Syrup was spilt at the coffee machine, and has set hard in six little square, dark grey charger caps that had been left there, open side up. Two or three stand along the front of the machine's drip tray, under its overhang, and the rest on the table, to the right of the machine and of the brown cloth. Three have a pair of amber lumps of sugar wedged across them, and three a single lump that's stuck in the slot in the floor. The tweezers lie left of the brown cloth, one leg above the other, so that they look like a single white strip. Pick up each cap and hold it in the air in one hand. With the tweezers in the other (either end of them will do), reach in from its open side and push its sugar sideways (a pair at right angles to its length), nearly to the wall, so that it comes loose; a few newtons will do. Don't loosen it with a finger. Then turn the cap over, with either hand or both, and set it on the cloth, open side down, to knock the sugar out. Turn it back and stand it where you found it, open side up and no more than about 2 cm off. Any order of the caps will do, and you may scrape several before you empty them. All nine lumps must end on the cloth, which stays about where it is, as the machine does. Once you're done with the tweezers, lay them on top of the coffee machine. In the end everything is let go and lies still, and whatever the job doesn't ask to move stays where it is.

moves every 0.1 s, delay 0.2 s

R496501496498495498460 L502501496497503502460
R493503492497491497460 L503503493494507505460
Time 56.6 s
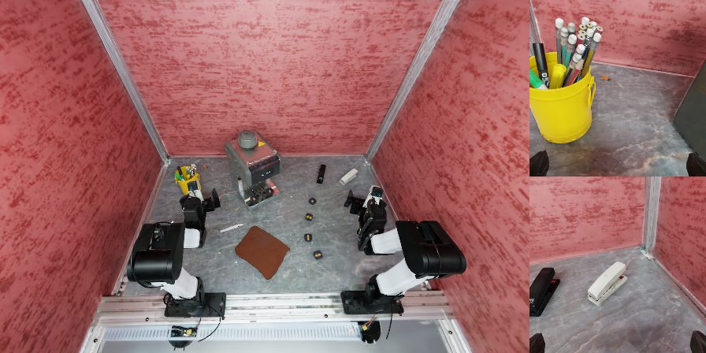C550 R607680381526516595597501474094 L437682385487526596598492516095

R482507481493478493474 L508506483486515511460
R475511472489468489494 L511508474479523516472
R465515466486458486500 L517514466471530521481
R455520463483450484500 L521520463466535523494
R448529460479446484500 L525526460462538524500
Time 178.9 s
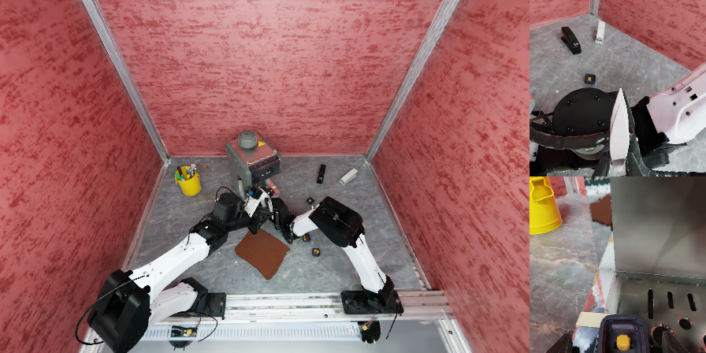C550 R490701388439528574577499564056 L508662347581538545556477420008

R504503502499500499488
R503504501499499499470
R500504498499499499476
R499504496499499499487
R497504495499498499492
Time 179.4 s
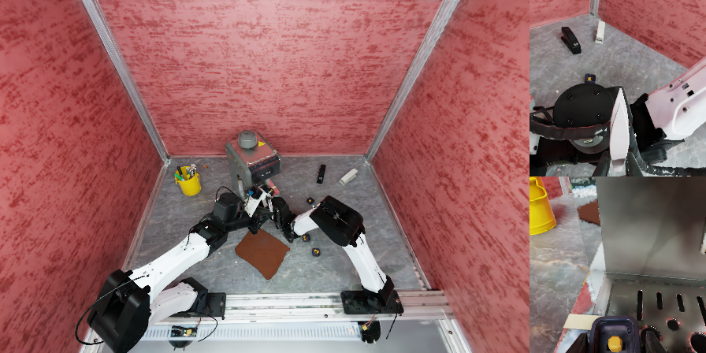C550 R491701389440528575578499563035 L508662347581538545556477420008

R497504495499499499492
R497504495499499499492
R498498495
R500492496
R507485488
R513477480
R523468467499499500490
R527460461500498502490
R533453453500495508490
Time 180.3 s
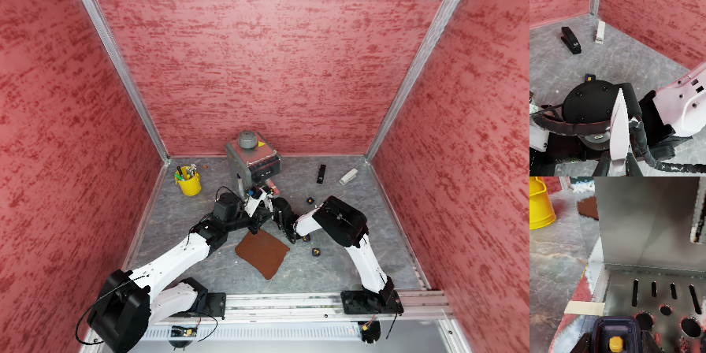C550 R495701386441531574578498563030 L508662347581538545556477420008

R536447448501492515490
R537444444501490520490 L503501492
R536442444501488524490 L506502484499501501492
R530442455502490525490 L513505482
R524445462503490524490 L517510484498500503492
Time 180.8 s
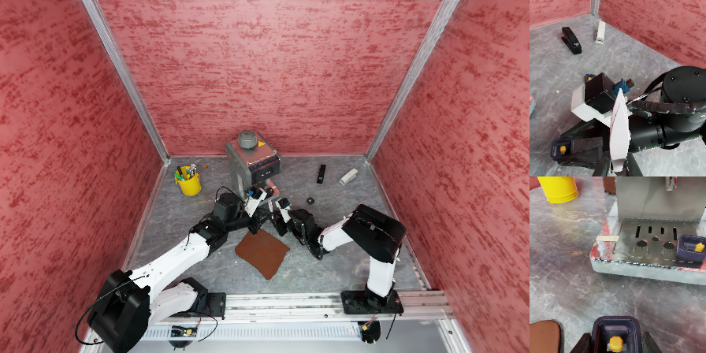C550 R511698366436539567573504568030 L508662347580538546556477420008

R513452474505492520490 L514516495497499503492
R508459481505494516490 L511516506497497503492
R502464491506496513490 L505512509498497502492
R499467496507498511490 L502506507
R499470500507499509490 L501499505
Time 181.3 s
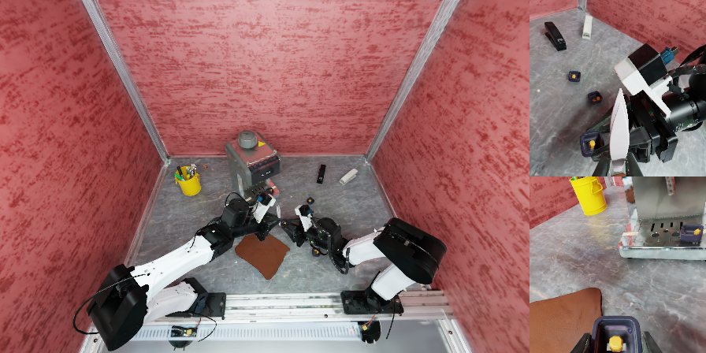C550 R523689350424531557564521574030 L515665342581540542554477419008

R499471501507500508490 L501498503
R499472502507500508490 L501499502
R500472502507500508490 L501499502
R500476502506500507490 L501500502
R500484501504501505490
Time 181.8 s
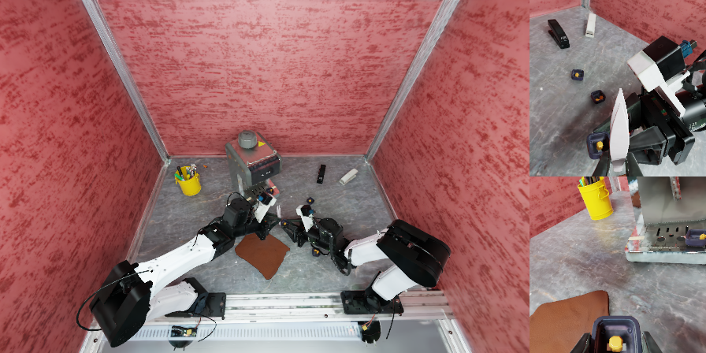C550 R523686350422527556562522575030 L515665343581540543555477419008

R500493501502500502490
hold
L500498500
L500498500
hold
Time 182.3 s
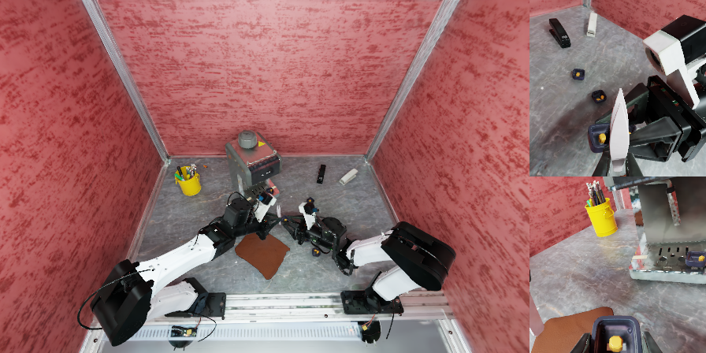C550 R523681350421520557561522576030 L515666344580541544555477420008

hold
L500495504
L500493507
L505494512
L508499514
L511506514
L512507514
L512509511
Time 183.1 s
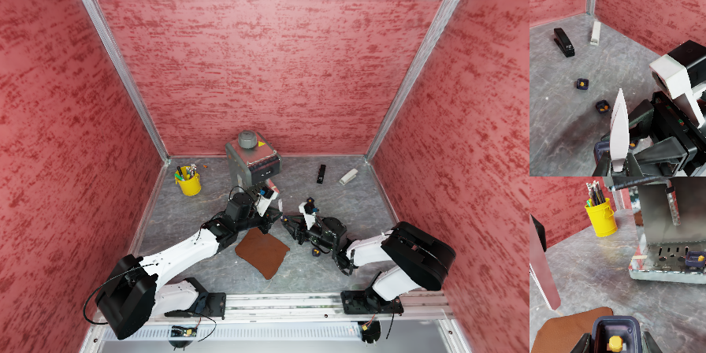C550 R523681350421520557561522576030 L517663348580540545556477421008

L511509508
L509511504
L507512501
L505513498
L503517496
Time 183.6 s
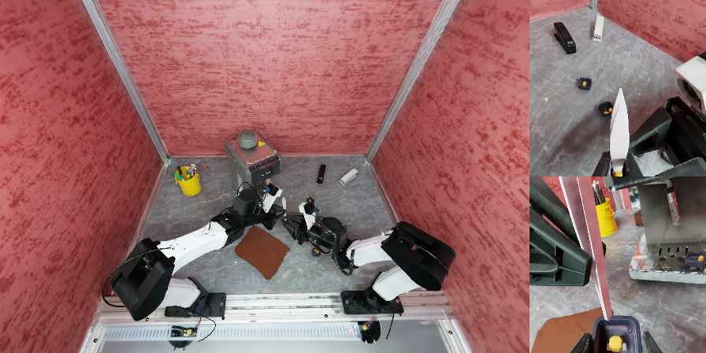C550 R523681350421520557561522576030 L521667353579541545557477421008

L501521494
L500523494
L500520495
L499517495
L499514495
